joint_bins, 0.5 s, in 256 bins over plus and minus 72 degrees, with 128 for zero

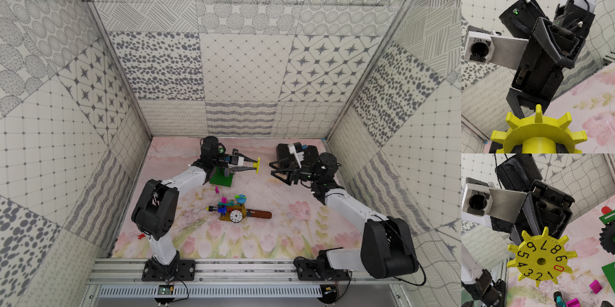R joints 8 78 44 33 -74 31, 302 -103 289, 16 99 0, 83 -14 -54, 79. L joints -26 102 68 30 74 37, 320 -24 289, -17 -98 0, -82 15 -55, 24. Camera -116 76 888, 64 -1 -77, 0 -100 2

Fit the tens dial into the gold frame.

129 129 129 128 129 156 226 128 128 128 127 128 158 0
